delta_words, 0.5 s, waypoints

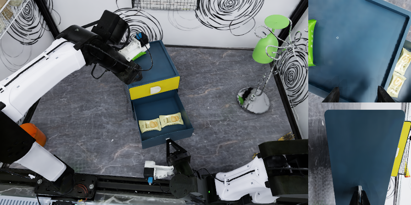R 54 645 256, -32 16 93, -7 -99 15, 4. L -67 513 450, 41 85 33, 66 -4 -75, 53. Camera 763, 0 84 55, 100 0 0

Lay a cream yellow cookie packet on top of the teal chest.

R right 2 tipaway 0 close 4 L right 99 up 14 near 120 tipaway 5 cw 9 tipright 3 open 1
